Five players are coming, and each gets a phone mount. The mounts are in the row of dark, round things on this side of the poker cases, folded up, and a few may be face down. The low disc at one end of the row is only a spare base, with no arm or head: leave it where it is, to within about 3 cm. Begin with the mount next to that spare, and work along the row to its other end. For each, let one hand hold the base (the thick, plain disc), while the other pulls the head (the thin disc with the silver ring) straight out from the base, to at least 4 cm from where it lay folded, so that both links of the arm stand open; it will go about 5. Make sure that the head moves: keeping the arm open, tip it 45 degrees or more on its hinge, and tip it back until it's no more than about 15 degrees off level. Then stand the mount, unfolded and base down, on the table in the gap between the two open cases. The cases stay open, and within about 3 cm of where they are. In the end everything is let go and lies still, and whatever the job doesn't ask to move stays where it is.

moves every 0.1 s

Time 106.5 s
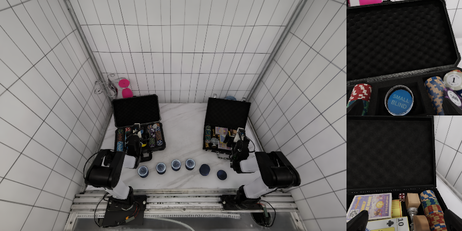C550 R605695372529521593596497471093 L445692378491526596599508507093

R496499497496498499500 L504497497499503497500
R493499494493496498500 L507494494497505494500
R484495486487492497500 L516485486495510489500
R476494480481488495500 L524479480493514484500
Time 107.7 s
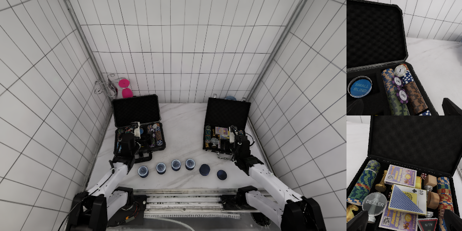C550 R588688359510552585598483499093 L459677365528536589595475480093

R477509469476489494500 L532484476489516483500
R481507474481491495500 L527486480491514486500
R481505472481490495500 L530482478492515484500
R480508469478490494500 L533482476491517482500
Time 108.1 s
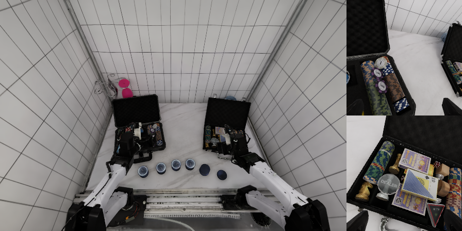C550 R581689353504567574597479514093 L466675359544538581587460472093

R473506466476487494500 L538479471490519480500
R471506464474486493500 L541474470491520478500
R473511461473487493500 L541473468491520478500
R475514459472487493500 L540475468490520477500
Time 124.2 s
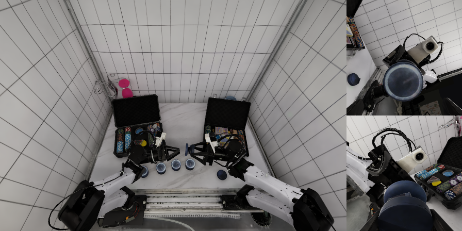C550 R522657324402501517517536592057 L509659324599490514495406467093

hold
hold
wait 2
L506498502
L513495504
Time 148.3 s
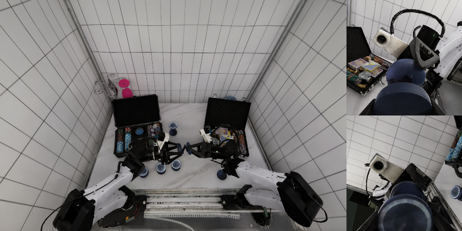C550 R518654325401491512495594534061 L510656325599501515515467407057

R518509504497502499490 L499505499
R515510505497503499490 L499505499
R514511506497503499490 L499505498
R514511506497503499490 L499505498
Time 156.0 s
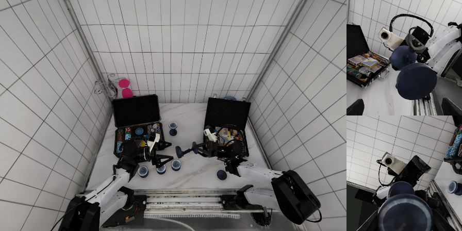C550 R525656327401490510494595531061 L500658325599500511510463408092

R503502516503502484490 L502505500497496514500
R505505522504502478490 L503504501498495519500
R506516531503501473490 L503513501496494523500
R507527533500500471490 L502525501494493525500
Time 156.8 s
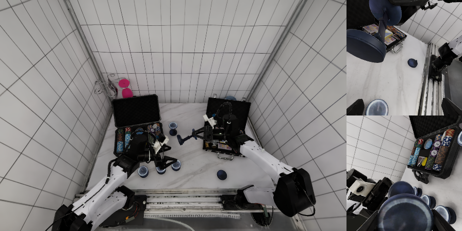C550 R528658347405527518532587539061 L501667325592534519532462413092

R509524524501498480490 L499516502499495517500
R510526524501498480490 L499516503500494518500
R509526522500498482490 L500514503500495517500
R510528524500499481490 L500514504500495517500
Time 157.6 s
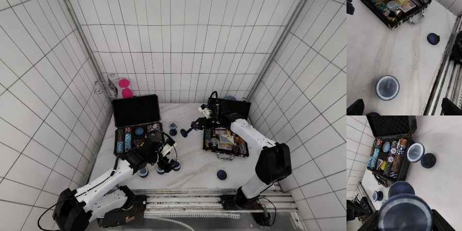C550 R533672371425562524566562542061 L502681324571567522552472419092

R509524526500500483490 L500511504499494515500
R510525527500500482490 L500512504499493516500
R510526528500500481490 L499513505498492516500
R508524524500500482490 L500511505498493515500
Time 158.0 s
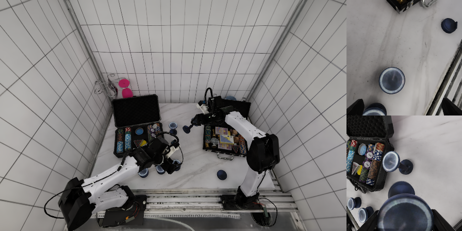C550 R536678383439574529577547543061 L503687324556579522559480422092

R508527524500500480490 L500514505498492517500
R508528520500500478490 L500515504498492518500
R504523513499499483490 L500510504498494514500
R504524508499500481490 L498512504498493516500
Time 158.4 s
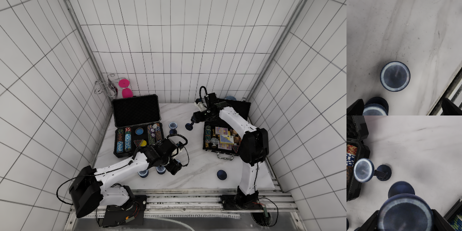C550 R538684392456584532586529543061 L503694324540589522565488425092

R505523505499501480490 L498513504498492516500
R503519504499500483490 L500510503498494514500
R502520500499500484490 L498510502498494511500
R503521496498501485490 L497507503499495508500
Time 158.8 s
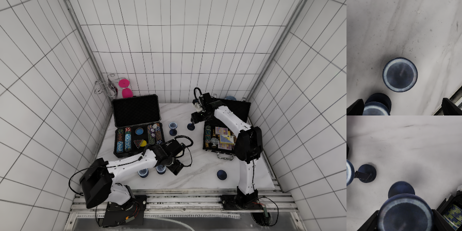C550 R539688394470589535590514542061 L503698325527594521570495428092

R503521496498501486490 L499505502500496506500
R501519496498501488490 L501505502500497505500
R501517496498500490490 L502502502500498504500
R501516496498500491490 L502501502500498503500
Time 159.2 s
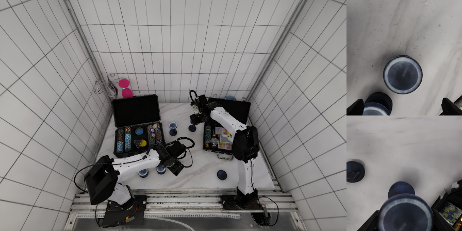C550 R540692394482591537591501541061 L503702325521596520572499431092

R501515496499500491490 L502500502
R500516495499500490490 L502501501
R499514495498500493490 L502499501
R499512495497500495490 L502499501
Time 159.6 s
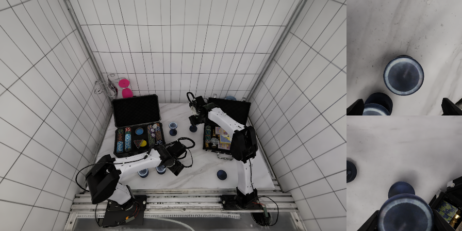C550 R540694394490592538591493541061 L502703325520596521572500431092

R500511495497500498490 L502499501
R500509495497500499490 L502499501
R499508495497500499490 L502499501
R498508495496500500490 L502499501
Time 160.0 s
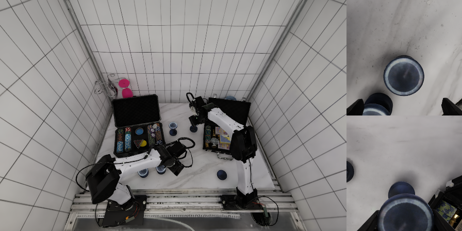C550 R541694395491592539591492540061 L503703325519596521573500431092

R498508495496500500490 L502498501
R498507495497499500490 L502497501
R498503496 L502497501
R497500497 L501497501
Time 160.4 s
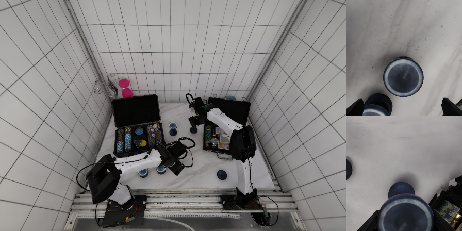C550 R541696394492593536591492541061 L503702325519596521573500431092

R499500498 L500499500
hold
hold
hold
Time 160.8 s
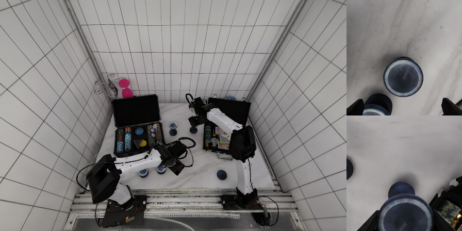C550 R540696394492593536591492541061 L503702325519596521573500431092

hold
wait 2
R501503499 L503507503
R501506499 L506514506
R501508500 L509524509
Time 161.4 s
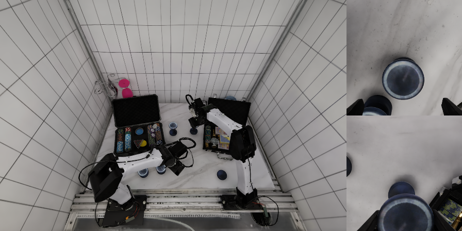C550 R541698392492594534591492541061 L504705326518596520573501431092

R499507503 L511531512
R498502505 L509528510
R497499506503501501490 L505524507
R497497506503501501518 L502513505
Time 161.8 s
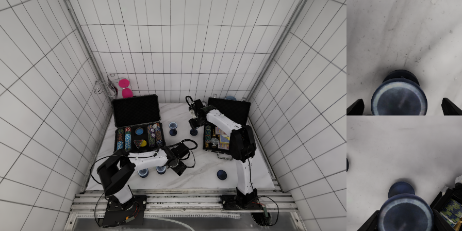C550 R541700392493594534591492541061 L507712328518596520573501431092

R498497505503500501518 L500507504
R498488504503500501516 L498506502
R499480502 L496506501
R499471498502499502500 L495507500
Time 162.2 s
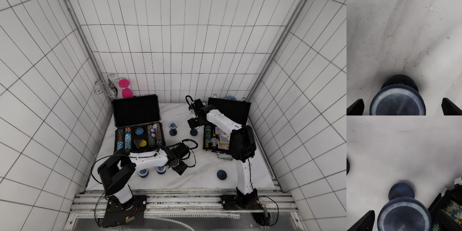C550 R541700393492594535591492541077 L508712328520596521573500431092

R500463495503499504500 L494507500
R500464485504496508515 L495506500500501500460
R500466477505494512515 L497503500500501500460
R499470471506492515508 L500501500500501500460
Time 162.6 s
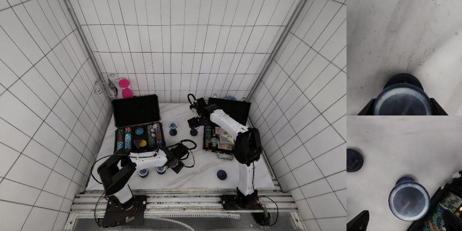C550 R540692387485592536590498544091 L506714329519596521573501432061

R496473472508490517500 L501500499500501499460
R494475475509490519500 L501497499500501499460
R494474477510490519500 L501495499500501499460
R492472478511490520500 L501480499498500494490
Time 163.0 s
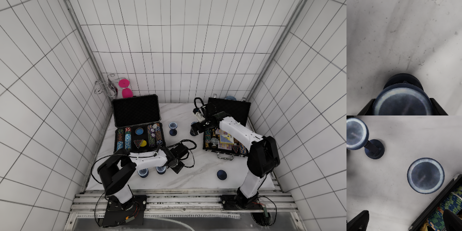C550 R540688377470588537586508550091 L506714329519596521573501431061

R492471477511489520500 L502465499497499489490
R492472477511489520500 L503451499496498483490
R492473478510490519500 L506442499495497478490
R492477485509492515500 L508451498495498480490
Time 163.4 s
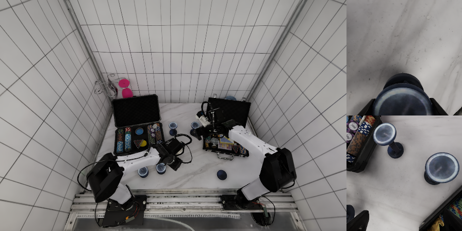C550 R539682367451577540578519559091 L505703329531593519574488434061

R492477484509491515500 L511454497494499478490
R493477480509491517500 L514454495493499476490
R496477474509490518500 L517451495492498472490
R495473472510489519500 L519449494492497469490
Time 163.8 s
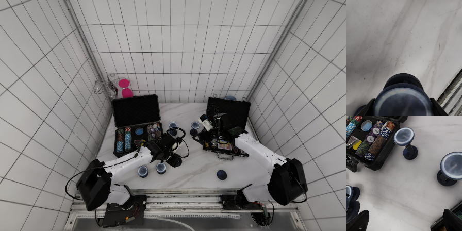C550 R538679358438568539571527566091 L506693329549586514572470437061

R493471472510489520500 L522449493492497468490
R493472471510488520500 L524451493491498467490
R493473470509489520500 L525451493491498467490
R494473470509489520500 L525449494492498466490
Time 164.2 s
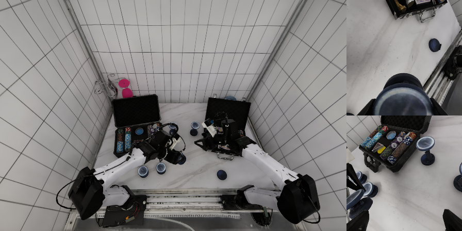C550 R537673348424553537559532574091 L510684328569572511564447444061

R494472470509489520500 L525446494492498465490
R494472470509489520500 L524443495493498464490
R495472469509489520500 L523441496494498464490
R495473468508489520500 L521440496494498464490
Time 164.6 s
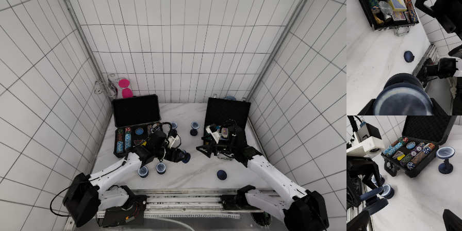C550 R536668338413536532545536582091 L515676326585551509549426454061

R496473469508489520500 L518441497495498464490
R496474472508490518500 L515443498496499466490
R498477479507492515500 L512449499498500471490
R498479482506493513500 L510453499500500474490
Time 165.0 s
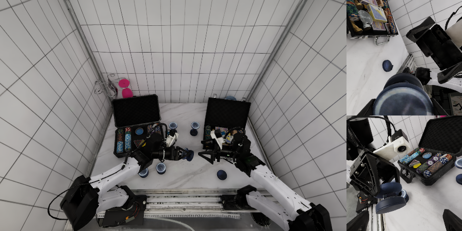C550 R535663330406520526532537587091 L519669326595530510532413462061

R499482484505494511500 L507457499501500476490
R499485486505495510500 L505462498501500478490
R499486488504496509500 L504464498502501481490
R499487489504496508500 L504465498503501482490
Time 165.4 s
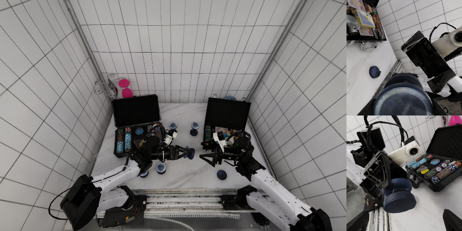C550 R535660326403511523525538589091 L520665326598517512520408466061

R500489493503497506500 L503469499503501486490
R500490492504497506500 L503473498502501484490
R500490492504497506500 L502475498501500481490
R500491490504496507500 L502476497500500479490
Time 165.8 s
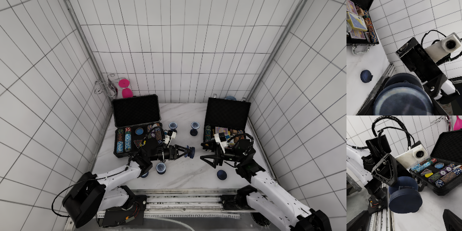C550 R535659324402506520521537590091 L520665326599508513511406469061

R500491493504497506500 L501474498501500481490
R500492495503498504500 L501467499504499482490
R500493497503499503500 L501465498506500485490
R500495498 L501470498506500488490
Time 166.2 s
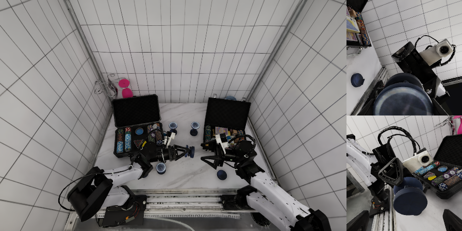C550 R535657322402502519518536591091 L520663326599498514502404471061

R500496498 L501475497505500491490
R500498498 L501480497504500493490
R500498499 L501482497504501494490
L500485497504501495490
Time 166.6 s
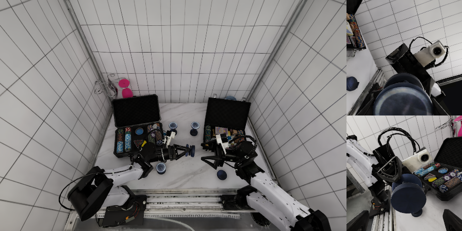C550 R535657322402501519518535592091 L520660326599493514498405469061

L500488499503500497490
L500492499
L500494499
L500495500
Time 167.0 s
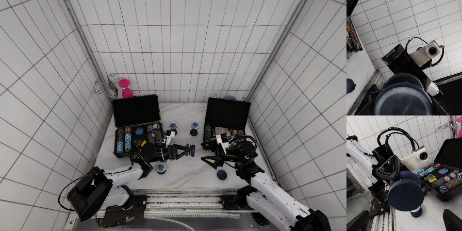C550 R535656322402501518517535592091 L520658326599491514496406467061

L500497501
hold
hold
hold
R493502500
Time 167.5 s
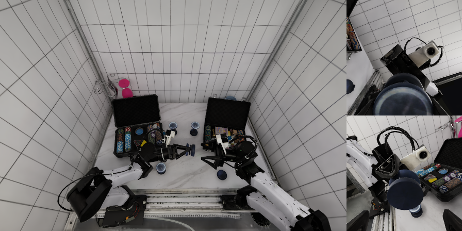C550 R534656322402501518517535592091 L520658326599491514496406467061

R485503500
R476503503
R471502509500503500500
R476499513501505500500
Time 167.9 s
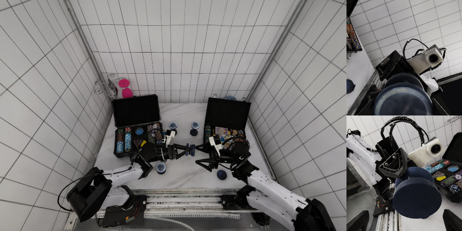C550 R526660319401503512512538592091 L520658326599491514496405468061

R483492514503506501500
R493485514505507503500
R497482512506506503500
R499486510505505503500
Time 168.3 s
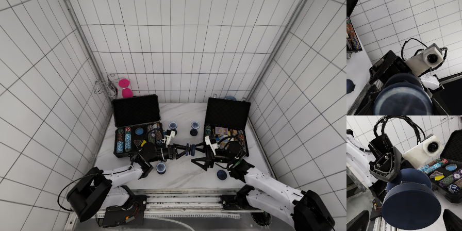C550 R523660321401504515515538591091 L520658326599491514496405468061

R499487508504503502500
R499488507503503502500
R499489506503502502500
R499491505502502501460
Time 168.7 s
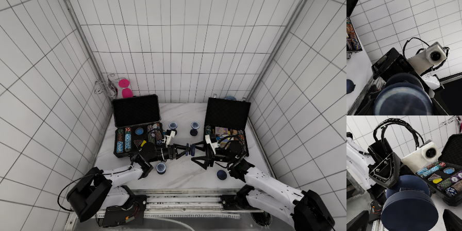C550 R523658322401502517516536592082 L520658326599491514496406467061

R499495503502501501460
R500498502501501500460
R500499499501499500460
R500499499501499500460
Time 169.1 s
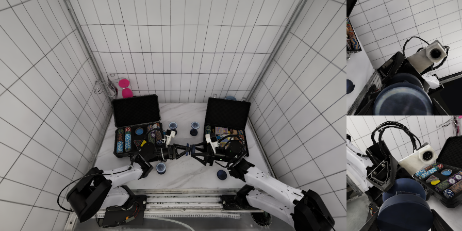C550 R523658323402502519518536592057 L520657326599491513496406467061

R500499499501499500460
R500499499 L498501500
L496501501
L488501502
L481502502
L482502502
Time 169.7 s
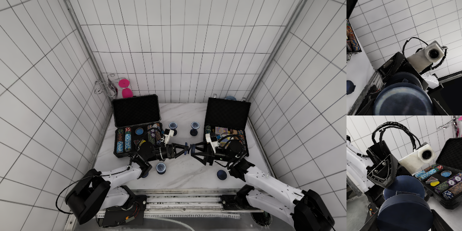C550 R523657324402501519518534592057 L518656327599490513495406465061

R500502498 L481505500
R500503498 L483508499497501501490
R500503498 L482509499497501501490
R501503499 L484511498496502501490
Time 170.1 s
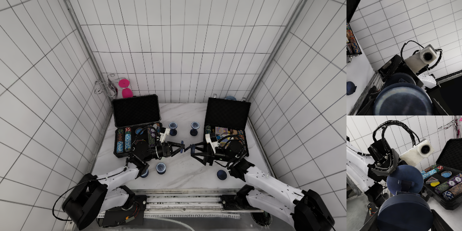C550 R523657323402501518518533593057 L513654328598489514495407465061

R501502499 L487512497497502502490
L488512497497502501490
L487510497497501501490
L486510498497501501490
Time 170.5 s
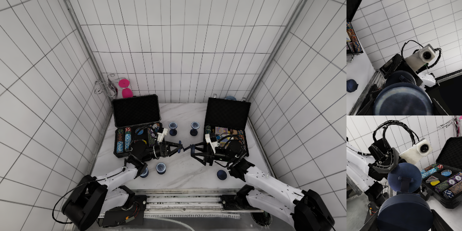C550 R523657323402502518518534592057 L511655328598489514495406465061

L489509497
L492509497
L494510496
L494509497
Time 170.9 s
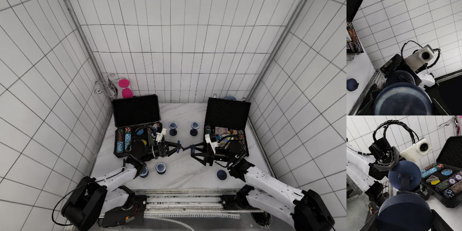C550 R523658323402502518518535592057 L510655328598489514495406466061

L494509497
L495508497
R500498500 L496506498
R500497500 L497504499
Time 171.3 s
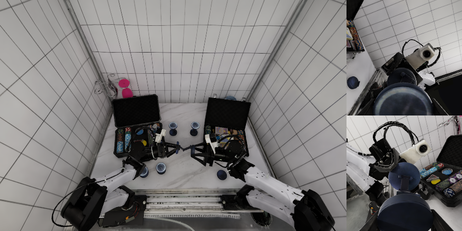C550 R523658323402502518518536592057 L508657328599490514495406467061

R500497500 L498503499
R500497500 L499502500
R500497500
R500497500
R500497500
R500497500
R500497500
R500497500
R500495501500498498490 L498501500500502504490
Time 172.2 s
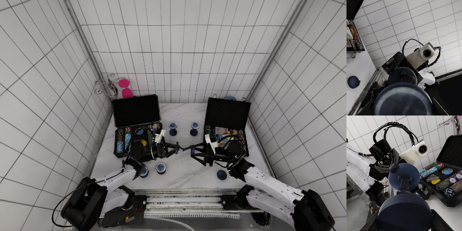C550 R523658323402503518518536592057 L508657328599490513495406467061

R501494502500495494490 L496502500501504507490
R501490504499491488490 L494502500502508513490
R502487506498488483490 L494502501503512518490
R501491506496485479490 L496507499502514522490
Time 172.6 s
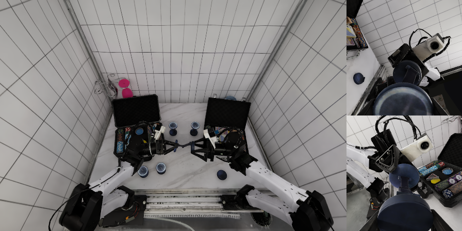C550 R522652326401511512515532594057 L506653329600499507502407462061

R502499503493484476490 L497517495500516525490
R503506499490483474490 L499525490498517527490
R503510496489484472490 L500530487496518529490
R504514491488486475490 L501530485495517526490
